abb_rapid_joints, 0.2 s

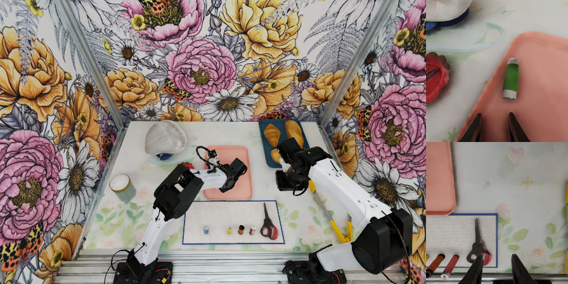R joints 20 83 72 -69 3 20, 260 -219 150, 17 0 -99, -1 -100 0, 33. L joints -44 131 85 -23 -50 -59, 425 67 18, 70 39 -60, 44 -90 -7, 30. Camera -131 53 886, 65 0 -76, 0 -100 -1
T_ROB_R: MoveAbsJ [20.0,83.2,71.5,-69.3,3.2,20.0], vmax, fine, tool0;
T_ROB_R: g_MoveTo 33.1;
T_ROB_L: MoveAbsJ [-44.5,130.6,84.7,-23.2,-50.4,-58.6], vmax, fine, tool0;
T_ROB_L: g_MoveTo 30.5;

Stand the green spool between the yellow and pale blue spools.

T_ROB_R: g_MoveTo 33.6;
T_ROB_L: MoveAbsJ [-44.0,128.0,82.3,-15.8,-45.6,-53.0], vmax, fine, tool0;
T_ROB_L: g_MoveTo 31.0;
